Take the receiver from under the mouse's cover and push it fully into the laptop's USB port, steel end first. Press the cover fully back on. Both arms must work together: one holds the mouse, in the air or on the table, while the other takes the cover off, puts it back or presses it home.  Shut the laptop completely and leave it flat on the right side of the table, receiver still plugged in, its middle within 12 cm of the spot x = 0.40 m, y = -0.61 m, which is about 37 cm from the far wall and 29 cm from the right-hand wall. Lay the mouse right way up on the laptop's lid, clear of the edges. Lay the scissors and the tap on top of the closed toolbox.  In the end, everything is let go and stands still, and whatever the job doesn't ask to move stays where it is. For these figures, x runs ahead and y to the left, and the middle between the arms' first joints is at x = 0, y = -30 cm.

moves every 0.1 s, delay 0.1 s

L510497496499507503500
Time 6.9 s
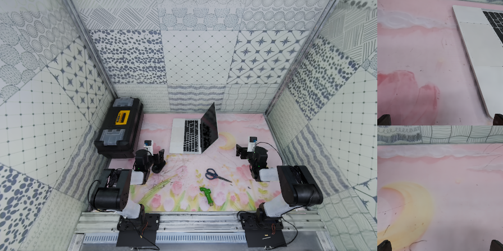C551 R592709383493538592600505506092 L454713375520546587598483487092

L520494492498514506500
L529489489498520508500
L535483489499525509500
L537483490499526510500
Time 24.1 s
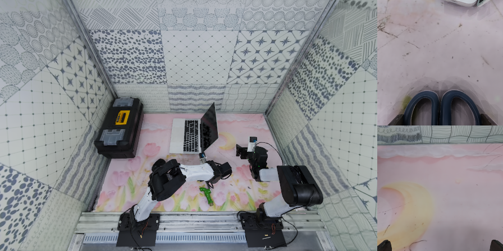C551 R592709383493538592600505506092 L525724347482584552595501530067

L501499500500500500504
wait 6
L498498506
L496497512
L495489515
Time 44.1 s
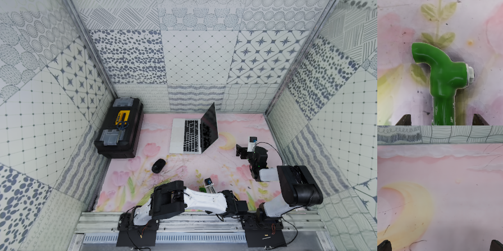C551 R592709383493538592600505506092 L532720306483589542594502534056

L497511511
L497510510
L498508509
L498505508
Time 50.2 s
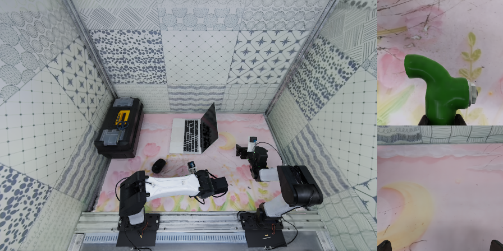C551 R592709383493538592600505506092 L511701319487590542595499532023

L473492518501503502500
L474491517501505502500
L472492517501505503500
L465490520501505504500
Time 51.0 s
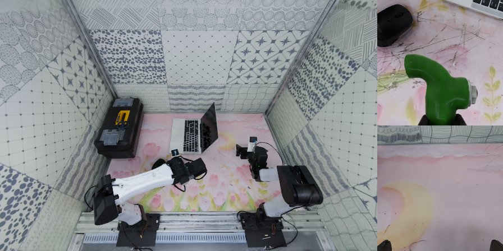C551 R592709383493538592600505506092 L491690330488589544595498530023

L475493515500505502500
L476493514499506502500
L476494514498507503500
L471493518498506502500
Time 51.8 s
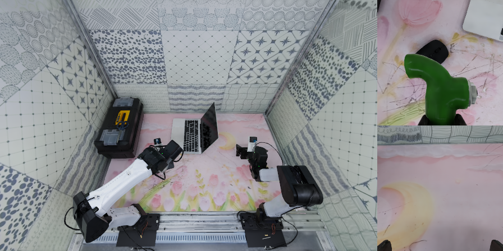C551 R592709383493538592600505506092 L469682339486589543596502528023

L484486519501507498500
L486484520502508498500
L484484522501508498500
L477481526502507498500
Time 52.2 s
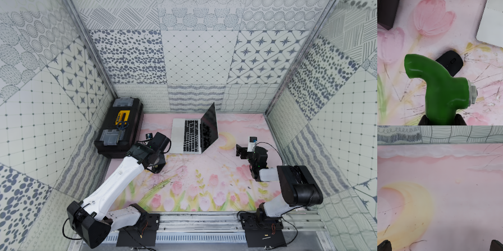C551 R592709383493538592600505506092 L460678343485590542596503527023

L485485523502507498500
L486488523501509498500
L483489525501509498500
L475487530501507498500
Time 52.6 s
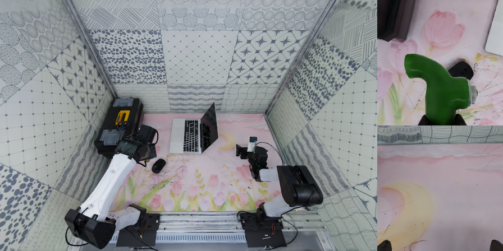C551 R592709383493538592600505506092 L450673347486590542597503525023

L484491527502507498500
L485493528502509498500
L482494530502509497500
L472491535503508497500
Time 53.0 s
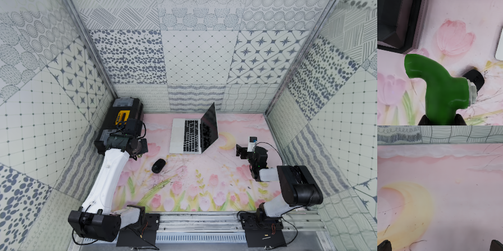C551 R592709383493538592600505506092 L441670352487590541597503524023

L482493531504507498500
L483496531504509498500
L479497533504509498500
L469497538505507498500
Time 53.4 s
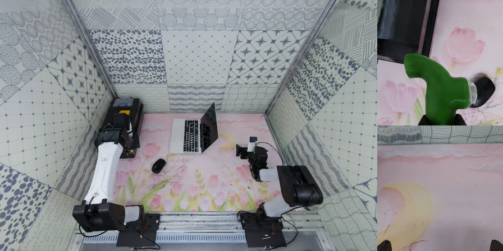C551 R592709383493538592600505506092 L431668356489591540598503522023

L477497534505506498500
L478498535506508498500
L475498537507508498500
L466498540507507499500
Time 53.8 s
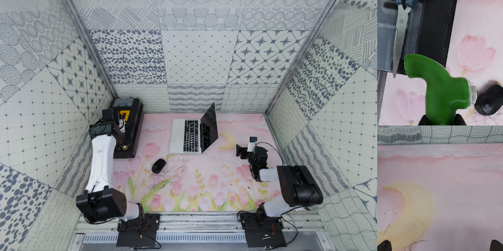C551 R592709383493538592600505506092 L422668361490592539598502520023

L474500536506506499500
L474500538507507499500
L471499538507507499500
L463499541507507499500
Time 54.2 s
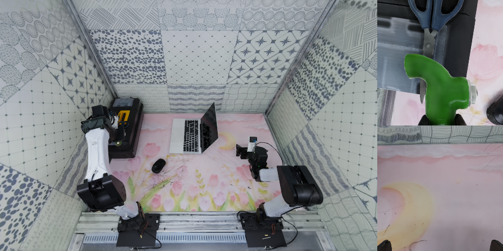C551 R592709383493538592600505506092 L412668367491592539598502518023

L473501534506506499500
L476505532505507498500
L474506532505507498500
L476504530506506498500
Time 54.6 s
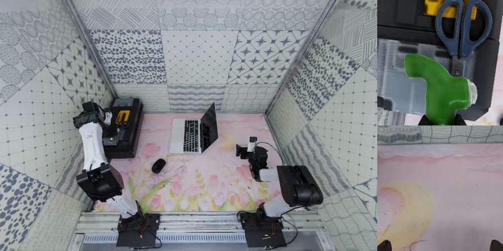C551 R592709383493538592600505506092 L402668373492591540599502516023

L478509527505505499500
L483512525505505498500
L487513525505505499500
L489516523506504499500
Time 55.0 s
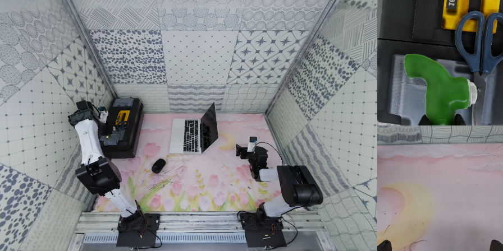C551 R592709383493538592600505506092 L395670377493591540599501514023

L493517520506503499500
L495520519506503499500
L495515518506503499500
L495507518507503499500
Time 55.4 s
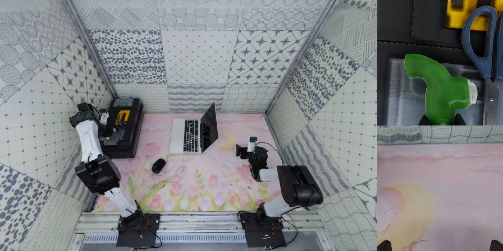C551 R592709383493538592600505506092 L394675377494592538599501513023

L495501519508502500520
L496502517507502500520
L496502517507502499512
L497503515506502499500
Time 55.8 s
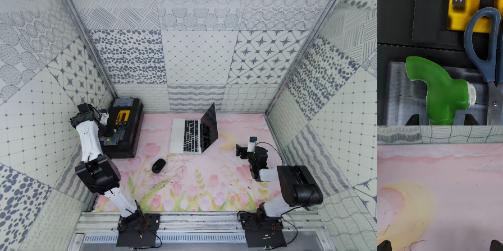C551 R592709383493538592600505506092 L394676378494591540599501513041

L497504513505502499500
L498505509503501499500
L498494506
L499483504
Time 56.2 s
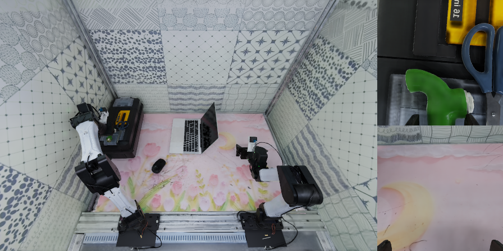C551 R592709383493538592600505506092 L393675381495589545599500511041

L499472502
L500464498
L503475494
L504491491496500498500
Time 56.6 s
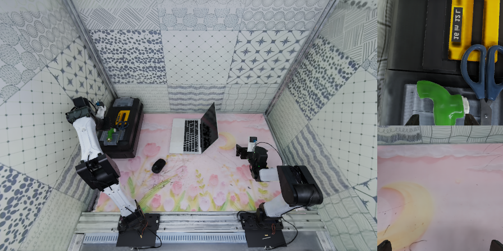C551 R592709383493538592600505506092 L392666384494587549599501511041

L505505490494500497500
L503507492495500498500
L502504495496500499500
L501503496497500499500
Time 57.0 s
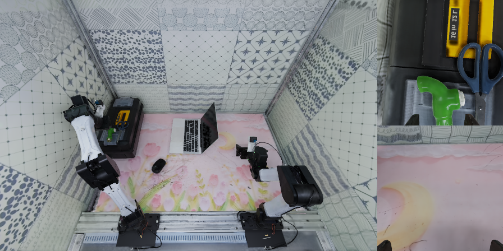C551 R592709383493538592600505506092 L393665383495588547599500511041

L501502497
hold
L499497499
L499497500
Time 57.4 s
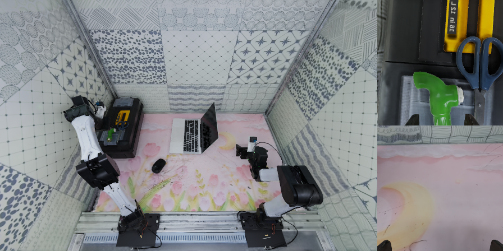C551 R592709383493538592600505506092 L393666382496590544599499510041

L499498500
hold
hold
L512500493501503500500
L525500485503507500500
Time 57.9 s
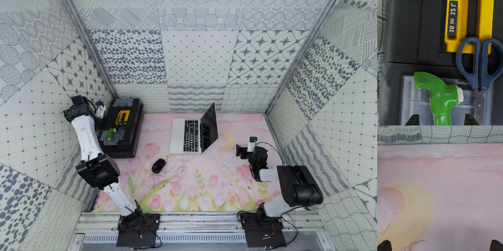C551 R592709383493538592600505506092 L393666382496589544599499510041

L537500479504510500500
L543489479508512501500
L546483484511513502500
L545487486511513501500
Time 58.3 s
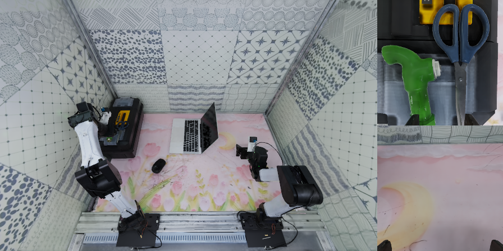C551 R592709383493538592600505506092 L402669374500590543600498503041

L544492485510513500500
L544496485509513500500
L544496484508514500500
L545495484509514499500
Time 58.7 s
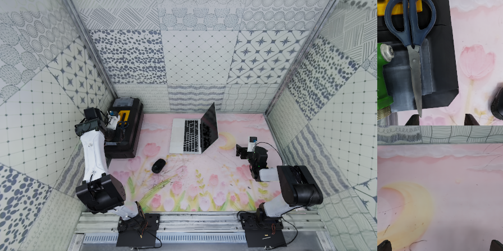C551 R592709383493538592600505506092 L415668367505588548600498492041

L545496483509514499500
L543498483508513499500
L543504483508512499540
L542509484507512498540
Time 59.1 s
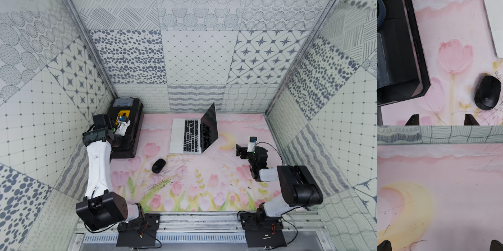C551 R592709383493538592600505506092 L428668361512585551598499479051

L536510486506510498524
L533515488507509498500
L531520490507508498500
L528521490506507498500
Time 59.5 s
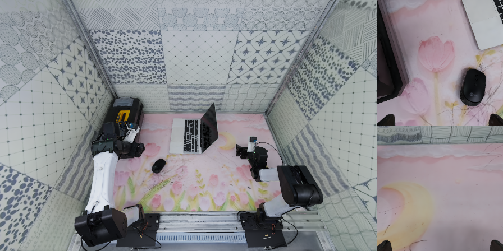C551 R592709383493538592600505506092 L439674355518584552595500468084

L525523494507506498500
L522526496507505498500
L521530496507505498500
L520531497507505498500
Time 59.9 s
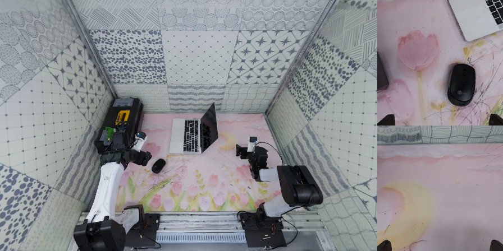C551 R592709383493538592600505506092 L446684351522583551592499461084

L519531498507504498500
L519529499507504497500
L514518502507503498500
L512513503507502498500
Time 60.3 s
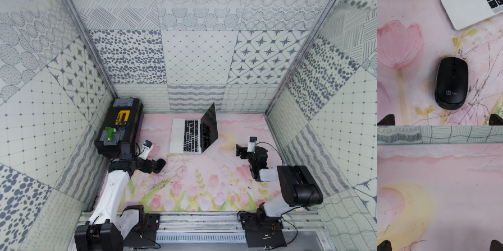C551 R592709383493538592600505506092 L451697347526582551590499457084

L512510503508502498500
L512513501506502498500
L511512500505502498500
L509509501505501498500
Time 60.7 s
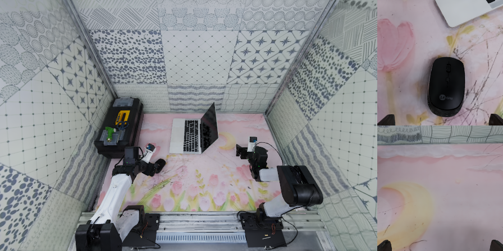C551 R592709383493538592600505506092 L454702347527581552589499454084

L508507501505501498500
L507506500504501498500
L507505501504501499500
L508506500504501499500
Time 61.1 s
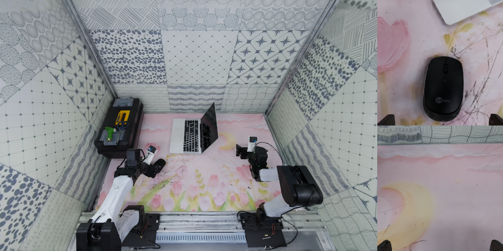C551 R592709383493538592600505506092 L455705347528580553589500454084

L508507499503501499500
L506504499503500499500
L504501501503500499500
L503500501503500499500
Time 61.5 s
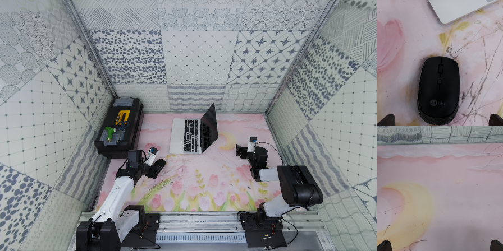C551 R592709383493538592600505506092 L456707347529579553588499452084

L503500500
L503501499
L503501499
L502500500
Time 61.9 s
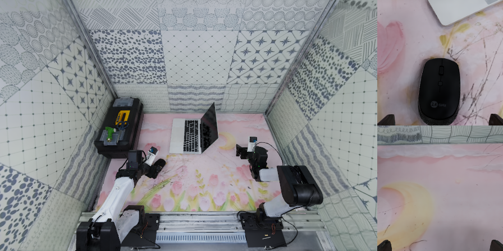C551 R592709383493538592600505506092 L457707347529579554588500452084

hold
hold
hold
hold
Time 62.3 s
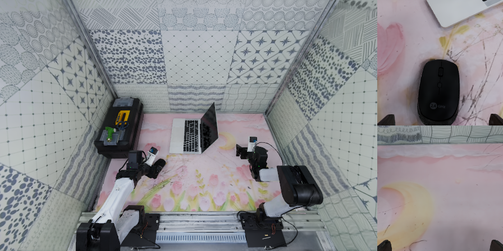C551 R592709383493538592600505506092 L457707347530578555588500453084

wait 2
L503513506500503500494
L505523511500505500494
L506524511499505500495
L506519514501506500500
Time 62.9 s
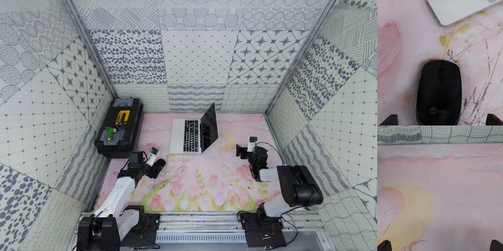C551 R592709383493538592600505506092 L457712348530579553588499452079

L507512516504506500500
L507512517504506499500
L506510511503505499500
L505507509503505499500
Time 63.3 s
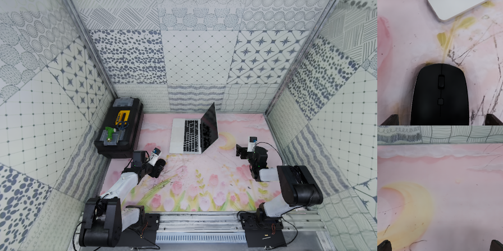C551 R592709383493538592600505506092 L458718351532579552586499449078

L505506509503504500500
L505508508502504500500
L505508505501503500500
L504507505
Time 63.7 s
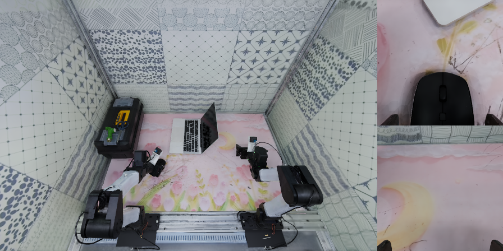C551 R592709383493538592600505506092 L459720354533578553585500447078

L505507505
L505509505
L504507504
L502505502
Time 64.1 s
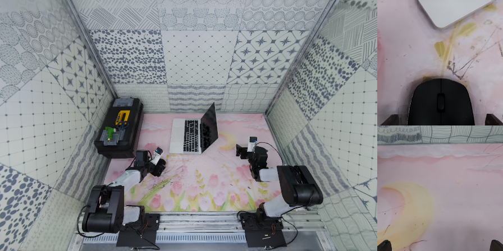C551 R592709383493538592600505506092 L461721355534578553584500446078

L500503501
L500503500
L500504500
L500504499
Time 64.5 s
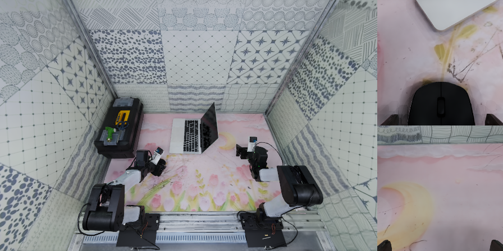C551 R592709383493538592600505506092 L461721356534577554584501445078

L500504499
L500502499
hold
hold
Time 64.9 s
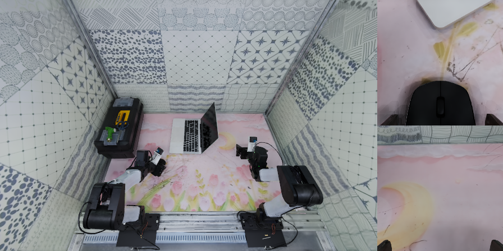C551 R592709383493538592600505506092 L461722356534578553584500445078

hold
L500501500499500500460
L500501500499500500460
L500500500500500500460
L500500500500500500460
